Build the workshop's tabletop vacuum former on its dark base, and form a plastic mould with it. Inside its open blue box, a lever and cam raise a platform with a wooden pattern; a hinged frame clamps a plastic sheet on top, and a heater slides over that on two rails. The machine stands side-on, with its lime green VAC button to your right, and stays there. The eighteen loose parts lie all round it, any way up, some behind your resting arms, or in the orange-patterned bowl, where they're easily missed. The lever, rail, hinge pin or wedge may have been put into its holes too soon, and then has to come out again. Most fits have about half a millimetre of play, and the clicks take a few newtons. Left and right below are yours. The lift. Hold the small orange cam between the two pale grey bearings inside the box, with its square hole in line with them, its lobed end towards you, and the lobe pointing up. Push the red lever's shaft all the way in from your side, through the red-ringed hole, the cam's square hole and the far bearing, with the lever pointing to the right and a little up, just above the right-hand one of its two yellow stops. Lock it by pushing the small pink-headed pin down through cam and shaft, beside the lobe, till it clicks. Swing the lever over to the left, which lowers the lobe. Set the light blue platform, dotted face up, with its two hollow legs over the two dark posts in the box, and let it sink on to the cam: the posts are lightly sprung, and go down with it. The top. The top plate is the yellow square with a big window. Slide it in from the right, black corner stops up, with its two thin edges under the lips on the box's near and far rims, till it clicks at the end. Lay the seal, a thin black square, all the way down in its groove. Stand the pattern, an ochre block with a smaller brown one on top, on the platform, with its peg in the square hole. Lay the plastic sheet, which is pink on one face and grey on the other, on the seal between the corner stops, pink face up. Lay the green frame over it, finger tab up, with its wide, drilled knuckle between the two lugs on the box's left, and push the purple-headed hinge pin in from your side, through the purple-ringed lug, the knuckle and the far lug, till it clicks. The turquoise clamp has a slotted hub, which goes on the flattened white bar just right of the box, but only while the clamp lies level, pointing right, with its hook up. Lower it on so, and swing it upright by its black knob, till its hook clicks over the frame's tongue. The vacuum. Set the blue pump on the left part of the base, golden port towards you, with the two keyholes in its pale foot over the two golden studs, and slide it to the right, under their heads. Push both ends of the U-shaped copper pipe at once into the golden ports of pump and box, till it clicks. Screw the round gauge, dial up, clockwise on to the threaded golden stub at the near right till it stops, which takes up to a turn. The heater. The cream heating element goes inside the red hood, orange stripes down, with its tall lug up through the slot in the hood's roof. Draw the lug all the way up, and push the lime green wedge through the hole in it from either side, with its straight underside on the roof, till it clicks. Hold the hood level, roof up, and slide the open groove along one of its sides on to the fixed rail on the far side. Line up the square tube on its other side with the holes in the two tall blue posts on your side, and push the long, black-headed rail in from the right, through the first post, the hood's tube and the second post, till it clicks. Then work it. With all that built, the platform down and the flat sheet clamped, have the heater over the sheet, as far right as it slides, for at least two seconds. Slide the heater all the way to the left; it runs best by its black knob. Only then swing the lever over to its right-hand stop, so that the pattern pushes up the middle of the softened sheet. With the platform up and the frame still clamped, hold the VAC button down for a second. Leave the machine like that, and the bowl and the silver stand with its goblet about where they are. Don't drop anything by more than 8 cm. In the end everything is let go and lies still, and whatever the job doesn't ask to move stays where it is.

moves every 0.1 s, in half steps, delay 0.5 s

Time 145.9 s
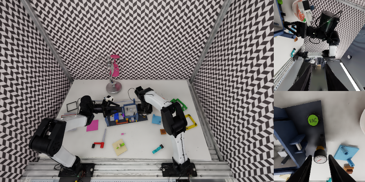C551 R514712365506600497600494500043 L474665352600500499500403524033

R499498502500500500495
R498498499499500502495
R498498499499500502495
R497498501499500502495
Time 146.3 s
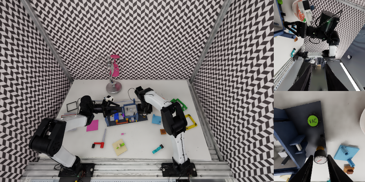C551 R514712366506600497600494499036 L474665352600500499500403524033

R497498501499500502508
hold
hold
hold
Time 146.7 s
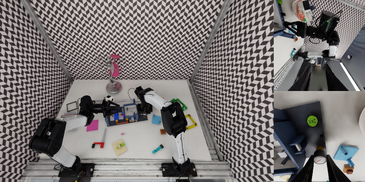C551 R514712366507600497600493499033 L474665352600500499500403524033

R499498504
hold
hold
hold
